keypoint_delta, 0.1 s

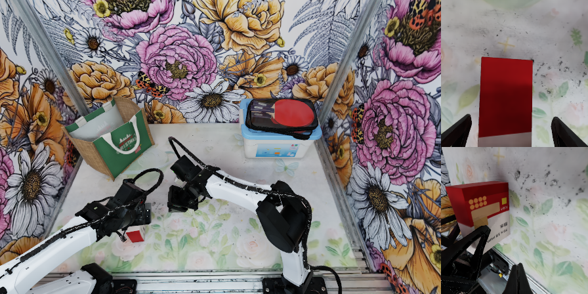R -172 767 369, -62 78 -8, 78 63 7, 0. L -295 785 361, -4 87 49, 99 -2 10, 83. Camera 879, 0 76 65, 100 0 0

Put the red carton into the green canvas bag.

R501501499500500500500500500 L499505501498503500489497496
